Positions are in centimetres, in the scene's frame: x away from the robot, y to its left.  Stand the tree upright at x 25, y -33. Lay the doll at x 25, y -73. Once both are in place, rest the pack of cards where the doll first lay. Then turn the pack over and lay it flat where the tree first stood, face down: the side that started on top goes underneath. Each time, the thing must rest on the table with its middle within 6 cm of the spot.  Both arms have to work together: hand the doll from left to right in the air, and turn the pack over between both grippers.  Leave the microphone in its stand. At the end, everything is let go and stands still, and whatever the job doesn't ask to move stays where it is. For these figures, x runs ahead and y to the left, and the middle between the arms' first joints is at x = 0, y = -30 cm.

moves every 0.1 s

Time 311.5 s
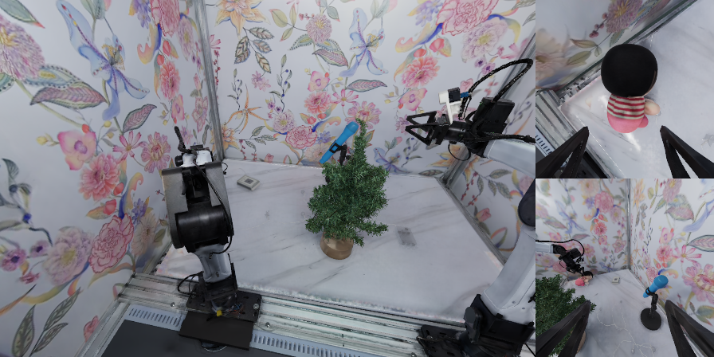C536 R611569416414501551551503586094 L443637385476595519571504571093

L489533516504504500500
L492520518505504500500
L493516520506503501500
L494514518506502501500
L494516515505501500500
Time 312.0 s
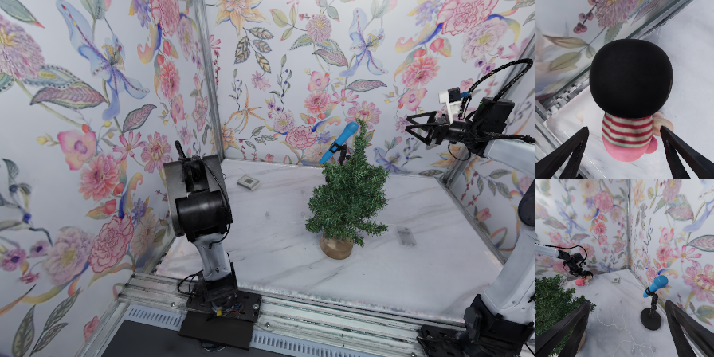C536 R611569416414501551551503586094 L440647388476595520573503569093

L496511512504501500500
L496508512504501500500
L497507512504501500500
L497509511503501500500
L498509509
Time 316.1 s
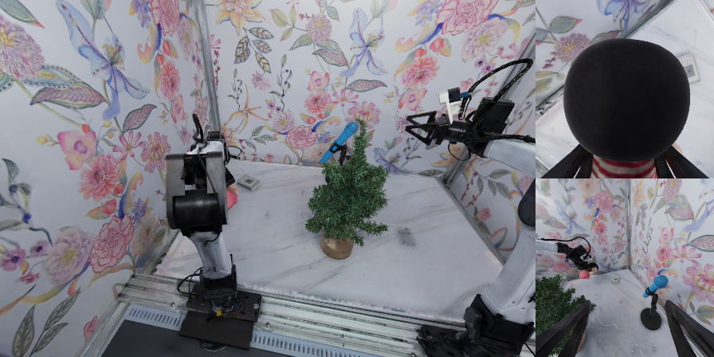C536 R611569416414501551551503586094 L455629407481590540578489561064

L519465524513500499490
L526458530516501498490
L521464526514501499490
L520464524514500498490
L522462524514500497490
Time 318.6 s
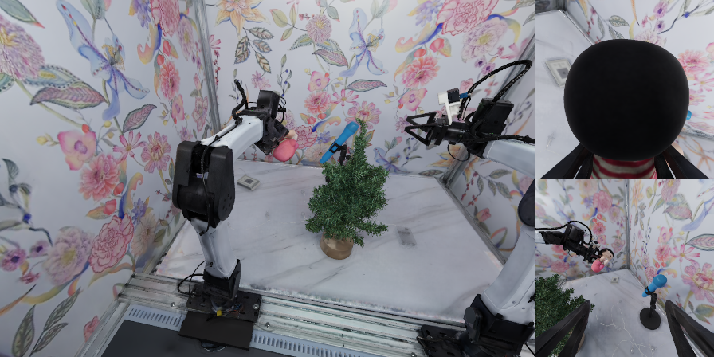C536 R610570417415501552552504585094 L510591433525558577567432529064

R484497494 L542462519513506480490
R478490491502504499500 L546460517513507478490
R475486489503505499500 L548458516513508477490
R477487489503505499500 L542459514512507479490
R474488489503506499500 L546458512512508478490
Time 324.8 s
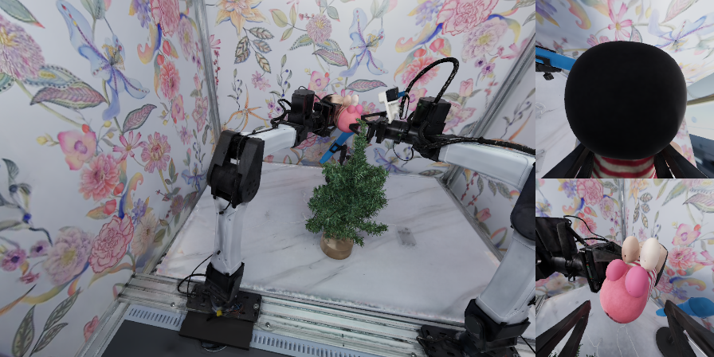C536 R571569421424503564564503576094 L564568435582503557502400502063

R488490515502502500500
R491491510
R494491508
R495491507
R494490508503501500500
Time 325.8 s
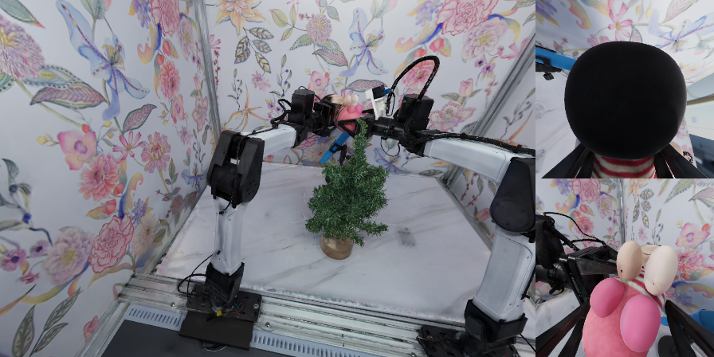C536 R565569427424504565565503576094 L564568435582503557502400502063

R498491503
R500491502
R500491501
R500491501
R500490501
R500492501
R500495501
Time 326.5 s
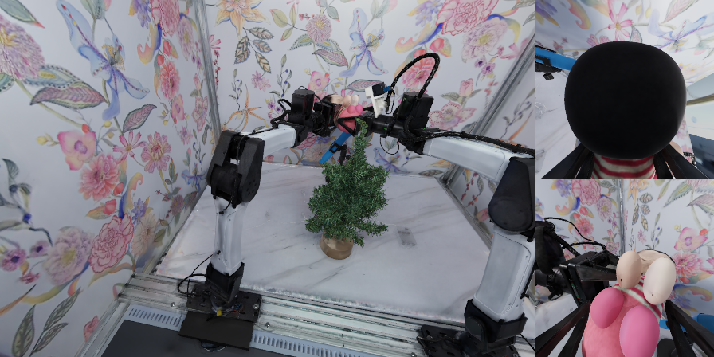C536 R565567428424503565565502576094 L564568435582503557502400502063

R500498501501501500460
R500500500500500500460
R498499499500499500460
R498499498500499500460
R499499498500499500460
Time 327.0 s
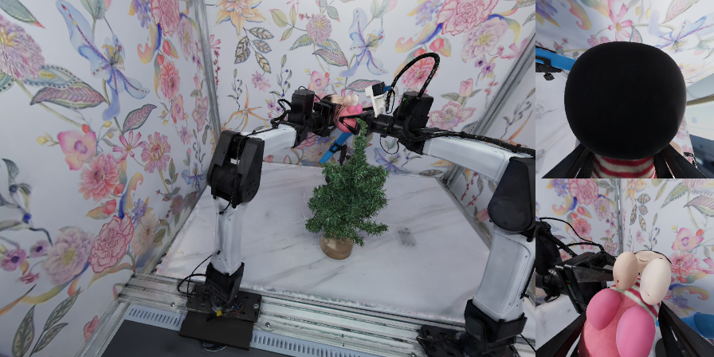C536 R565567429426503567567502574073 L564568435582503557502400502063

R499499498500499500460
R499499498
R499500498
R499500498
R499499498
hold
R499499498
R499500499
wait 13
L500499500500500500532
L500499500500500500532
L500500500500500500527
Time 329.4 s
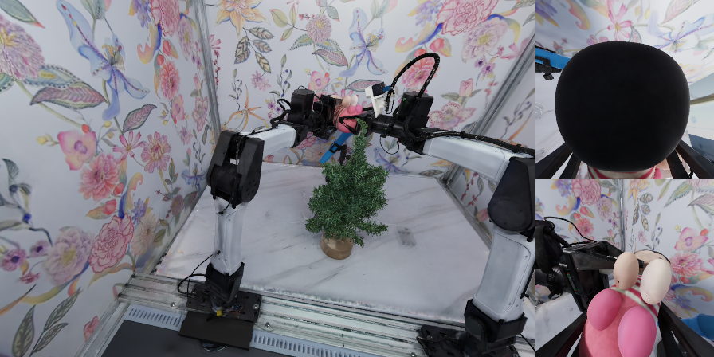C536 R564568428424503564565502576072 L563567435582502557502400502092

R501499502
R503499503501503500490
R503498504501503500490
R503498504501503500490 L497501497
R503498504501503500490 L493501495
R503498503501503500490 L482501488
R504498504501503500490 L475501483
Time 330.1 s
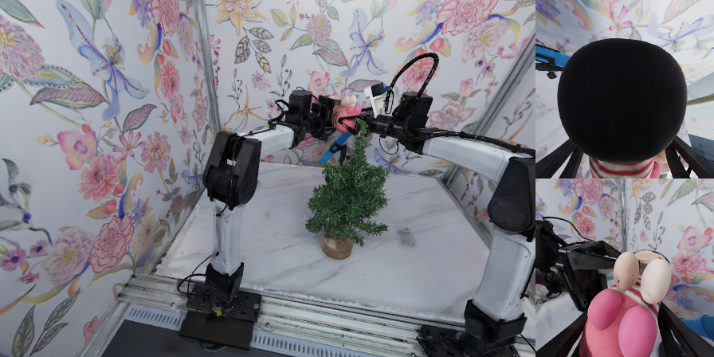C536 R564568428423503564564502577071 L561568432582503557502400502093

R507498503501504500490 L468504485498498501500
R510498502502505499490 L464506491498496503500
R518497499504508497490 L464517507494492506500
R526496497505511495490 L467530518491490509500
R534495493506514493490 L475542529487489512500
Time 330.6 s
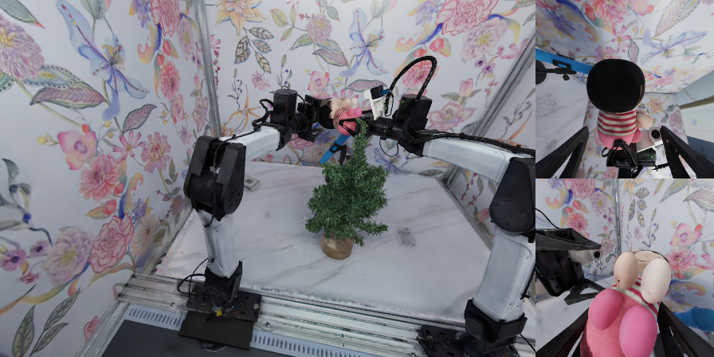C536 R566571429428506569570500572071 L548567430579506561504400504093

R541487490508516492490 L480550536485487514500
R540484489509516493490 L484547536486488514500
R542486488509517492490 L483548539486487515500
R542491487508517491490 L479551539485486516500
R539494489507516491490 L479547535487486515500
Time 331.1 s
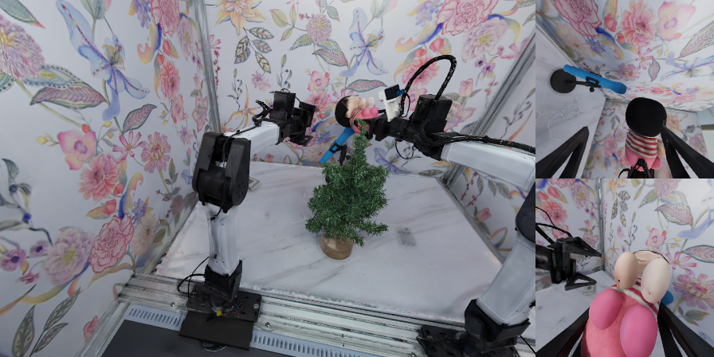C536 R580569426443507582581487557070 L544578440570524567517403517093

R543493487507517490490 L477550534486486515500
R545494485506518489490 L474553533485486517500
R540495484505516490490 L475548530486487515500
R542497483505517489490 L472551528486487517500
R543500481504518489490 L470555525485487518500
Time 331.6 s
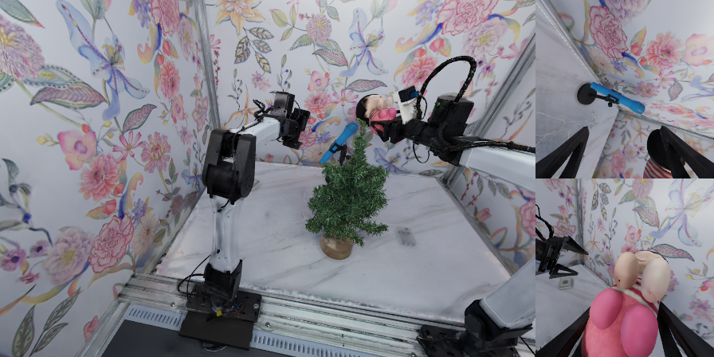C536 R593568421461508592588473539070 L538589449558541571527409531093

R539503483503516490490 L472550522486489516500
R540507482501516490490 L468553521485488518500
R540512482499517490490 L465556519484488519500
R535513483498515491490 L469550517485489517500
R534520483496516492490 L466553513484490518500
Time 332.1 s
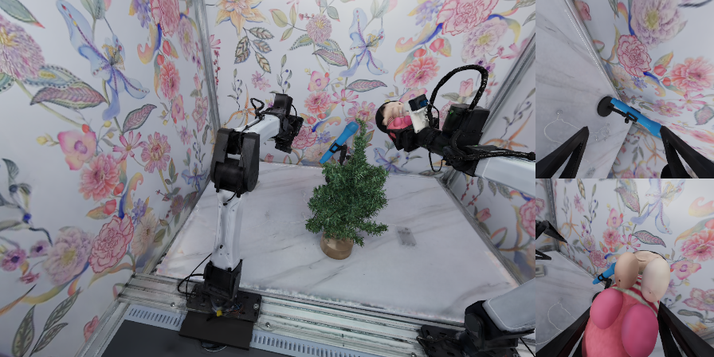C536 R606572416480512597590462523069 L530601456543558570537419544093

R534525483494516493490 L463555511483490519500
R531526484493515494490 L465550509485491518500
R531529484491515495490 L463551506484491518496
R531532483490515495490 L462552503483491519500
R530533482490514496490 L463549502484492519500
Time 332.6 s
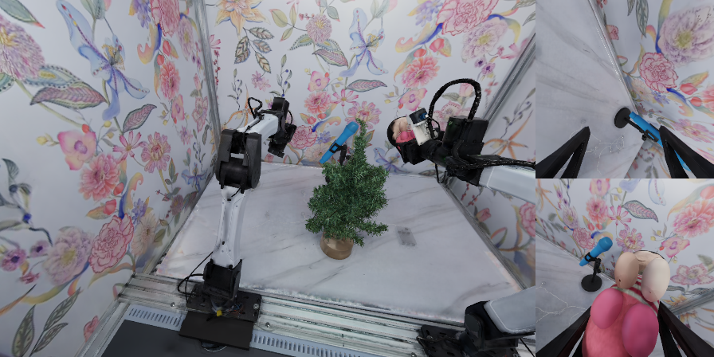C536 R615583412498524597590458512069 L521611459528571564545431557090

R530535480489515496490 L461550500483492519500
R530536479488515495490 L460551497482492520500
R528534478489515495490 L460549496482492519500
R529534475489515495490 L459549494481493520500
R530535473488515494490 L457549490480494520500
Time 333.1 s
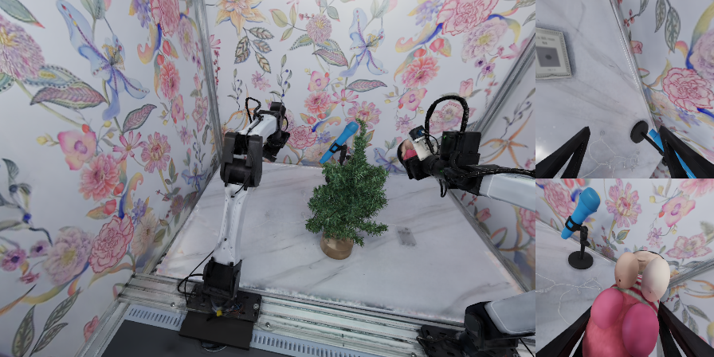C536 R623597406515538591588453505069 L512621461513582556551447567090

R529532473489514494490 L458547489481494520500
R529531471489514493490 L456546485480494520500
R530532469488515493490 L456545483480495521500
R528530469489514493490 L458542483480495520500
R529530466488514492490 L457542481479496520500
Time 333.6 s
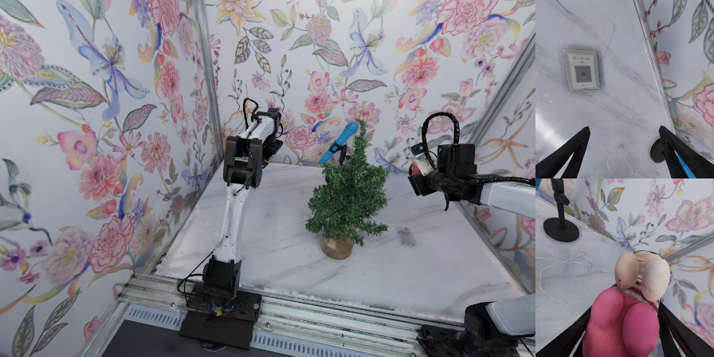C536 R631609397532549581584446500069 L501629459497590544556465575090

R530531463488514491490 L456540479479496520500
R528528464488514491490 L457539478479497520500
R528527462488514491490 L460536477480497519500
R528526461487514490490 L463533478481497517500
R527524461488513490490 L467530478482497516500
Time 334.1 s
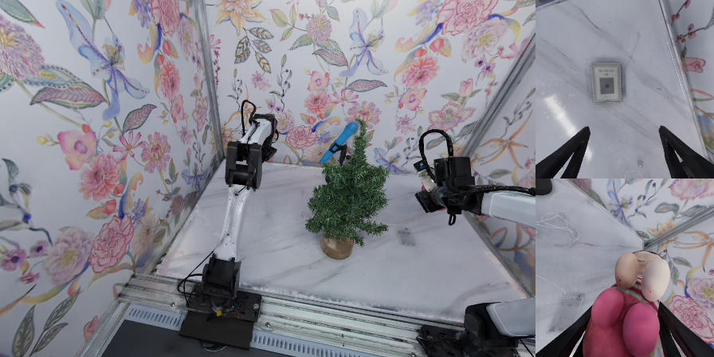C536 R639619386548556567577437498068 L492636457484594532558483580090

R527524458487513489490 L470526480484498514500
R528524456487514489490 L473524481485498513500
R526521458487513489490 L476523481486498512500
R526520456487513488490 L479521484488498510500
R526519453486513487490 L481521485489498509500
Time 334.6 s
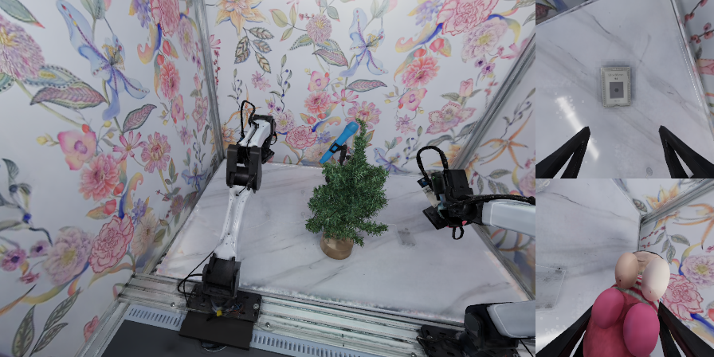C536 R646627373562558552569427499068 L489637455479594527559490580090

R524516455487512488490 L482520486490498509500
R524515453486512487490 L482520487490498508500
R525514450486512485490 L482520487490498508500
R522512454487511487490 L483520487490498508500
R522514453486511486490 L485518488492498507500
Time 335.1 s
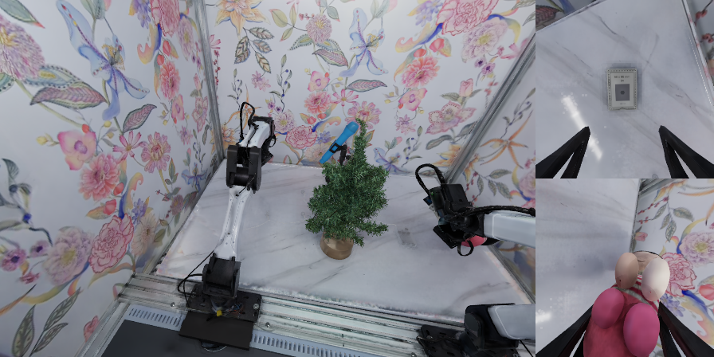C536 R652632360575555537558419504068 L487641454475594522558496581090

R522514453486511485490 L490512491494499505500
R521521453486510485490 L495504495497499503500
R519525457487509486490 L499499498
R515526468491507489490
R511527479495506492490
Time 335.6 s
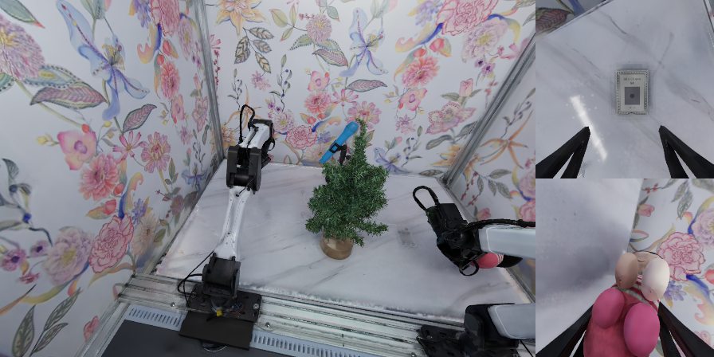C536 R656642348583550523548413514068 L484643452471594518558502582090

R509523487498505494490
R507518491500504495490
R507511492502504496490
R506506492502503496490
R506503490501503496490
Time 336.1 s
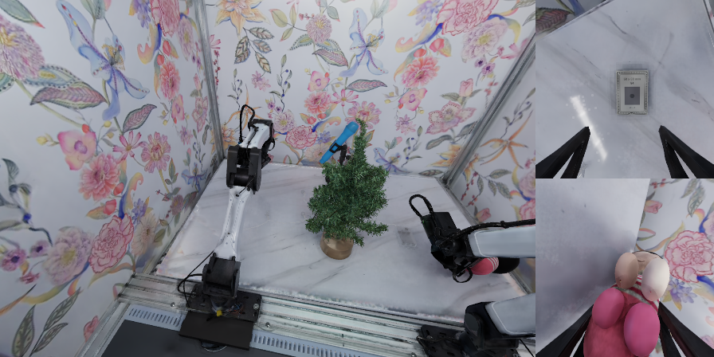C536 R657648348584549523547413513068 L484643452471594518558502582090

R506502489499503496490
R506502488498503497490
R506502487497503497490
R506502487497503497490
R505502489497503497490
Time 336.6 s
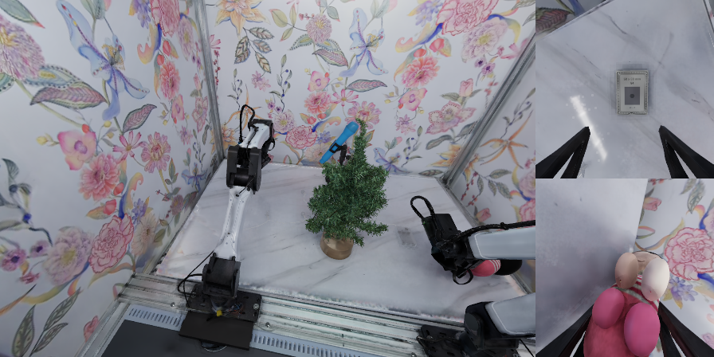C536 R658648346586547521546412512068 L484643452471594518557502582090

R503500493498502498516
R502500496499501499516
R501501496499501499514
R500502497
R499502499
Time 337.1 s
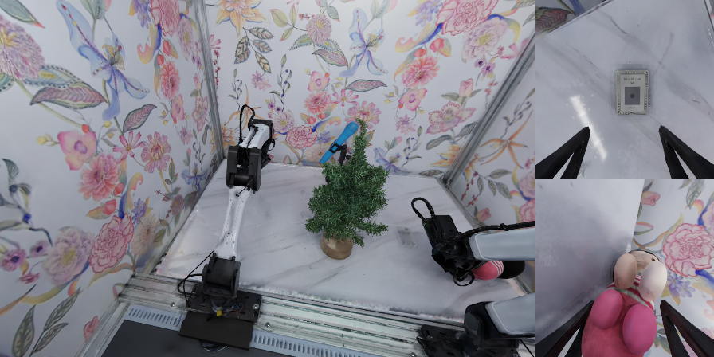C536 R658648345587545519543411512082 L484643452471594518557502582090

R499502500
R496502499
R493501499
R486501497
R480499497
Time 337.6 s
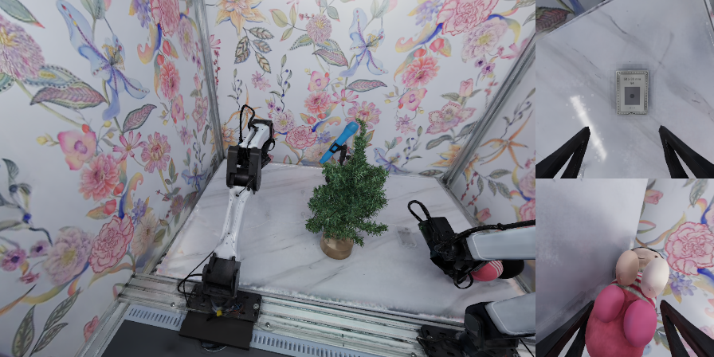C536 R656649344587546519544411514082 L484643452471594518557502582090

R475494497501499501500
R474489496
R479477498502497500500
R485468500500494500500
R494459504500491499500
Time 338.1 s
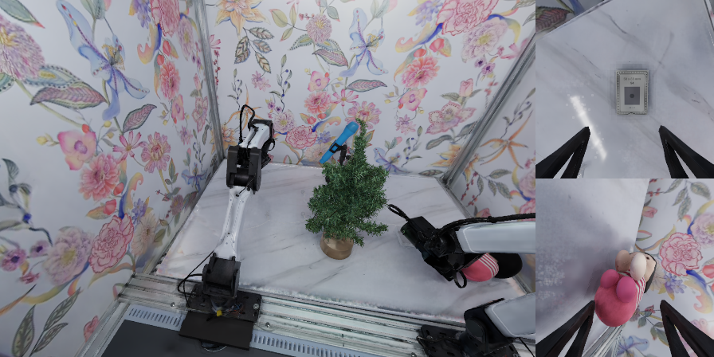C536 R647643345585546526544411514082 L484643452471594518557502582090

R497455509500488499500
R498458511497487498500
R498471509495489498500
R498477509494490498500
R498480509494491499500
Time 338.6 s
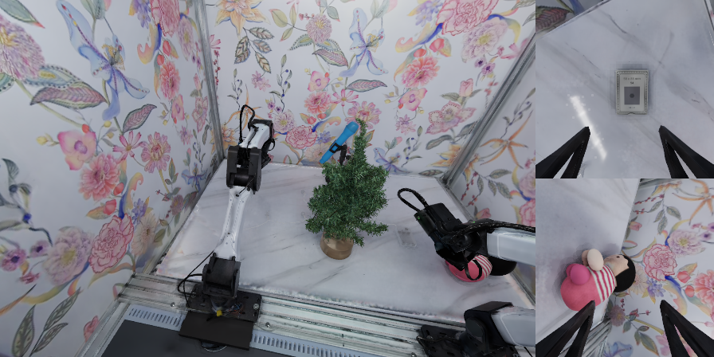C536 R647631347582544536540410519082 L484643452471594518557502582090

R498479510497491501500
R497479511499491502500
R496483511499492503500
R494486512499493503500
R494487512500493503500
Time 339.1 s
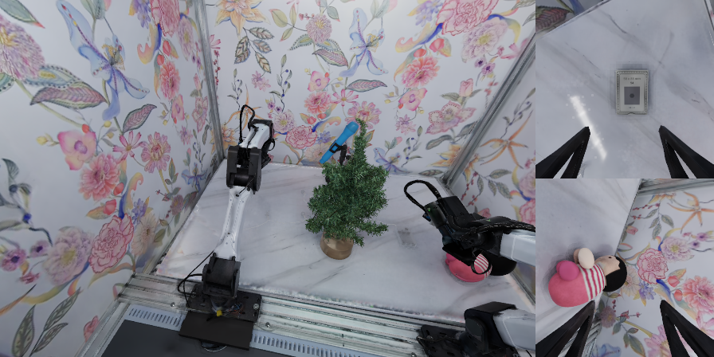C536 R647625348580544540537410525082 L484643452471594518557502582090

R494487511501493503500
R495487510502494504500
R495486511503494504500
R495488511503495504500
R495490511503496504500
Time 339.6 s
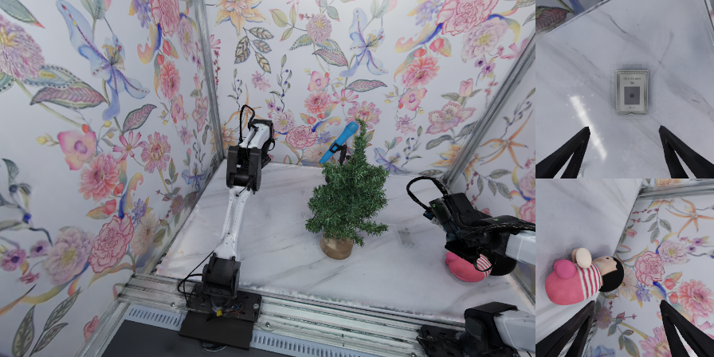C536 R648623349579545542536411528082 L484643452471594518557502582090

R495492510504496504500
R495492510504497504500
R495493509504497504500
R495493509504497504500
R495494508504498503500
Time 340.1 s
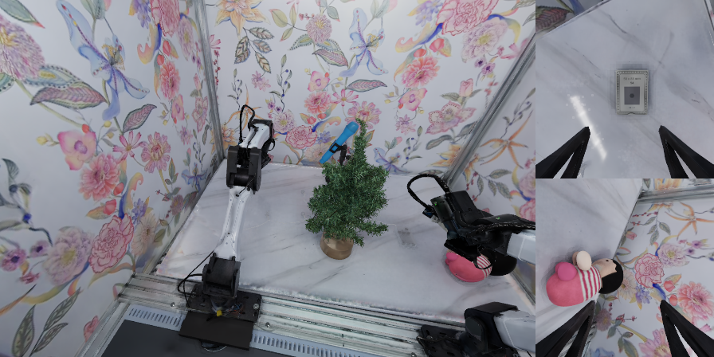C536 R647622350577546544537411527082 L484643452471594518557502582090

R497495506503498502500
R498497503
hold
hold
hold
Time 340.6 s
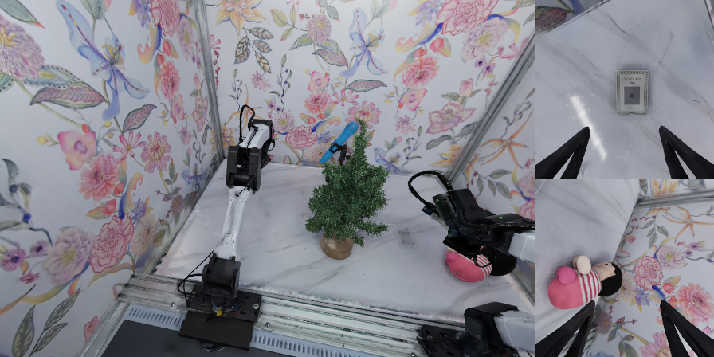C536 R646621351576546546538411526082 L484643452471594518557502582090

hold
L498504503501500501500
L497509506502500503500
L493519512504500506500
L490523518507500508500
L490517518507499508500
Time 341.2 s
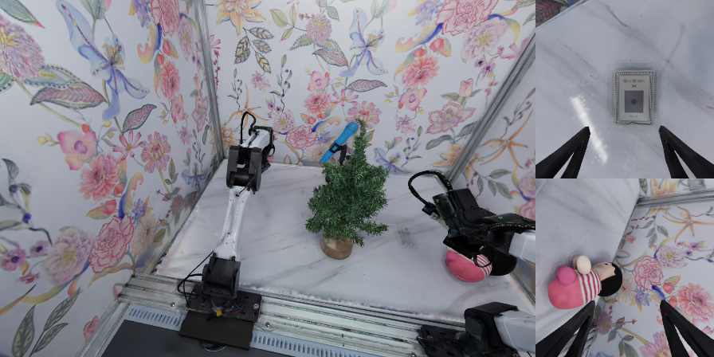C536 R646621351576546546538411526082 L483651453468593517557504582090

L490512519508500507500
L490510520508500507500
L489517516506500507500
L489517513504500507500
L490515510502500506500
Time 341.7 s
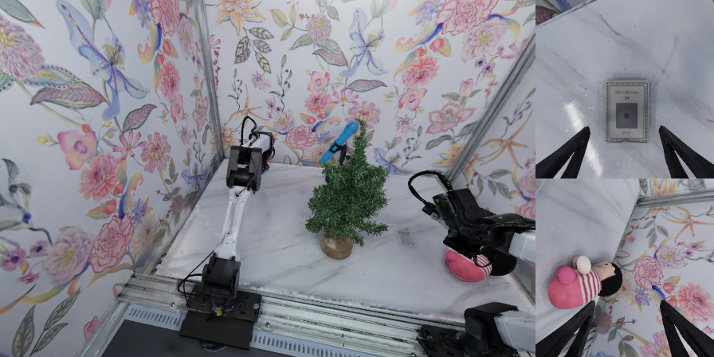C536 R646621351576546546538411526082 L482654457465590524556500583090

L490514509502500505500
L490517507500500504500
L489520505499500504500
L488522504498500505500
L489523503498500505500
